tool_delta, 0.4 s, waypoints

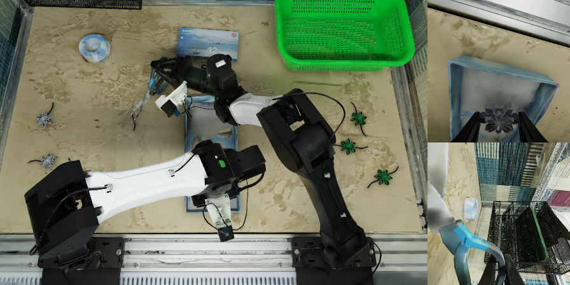R -137 751 451, -94 2 33, -4 -100 -4, 8. L 9 797 133, 0 100 -1, -97 0 -25, 46. Camera 870, 1 95 31, 100 -1 0

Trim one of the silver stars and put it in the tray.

R500509497500500500492 L497503499498497499498
